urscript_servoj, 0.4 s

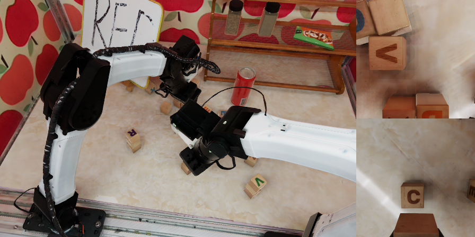R joints 61 90 62 -45 5 15, 175 -15 94, 23 22 -95, 72 -70 1, 29. L joints -32 123 93 -39 0 -1, 418 42 51, 30 -19 -93, -52 -85 0, 75. Camera -118 -8 695, 57 7 -82, 12 -99 0
servoj([1.0654, 1.5647, 1.0770, -0.7777, 0.0860, 0.2545]) # right
rq_move(176) # right
servoj([-0.5613, 2.1412, 1.6290, -0.6862, 0.0051, -0.0113]) # left
rq_move(54) # left

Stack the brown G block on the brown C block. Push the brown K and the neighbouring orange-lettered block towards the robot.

servoj([1.0654, 1.5647, 1.0770, -0.7756, 0.0860, 0.2535]) # right
rq_move(206) # right
servoj([-0.5618, 2.0767, 1.7698, -0.8906, 0.0025, -0.0104]) # left
rq_move(51) # left
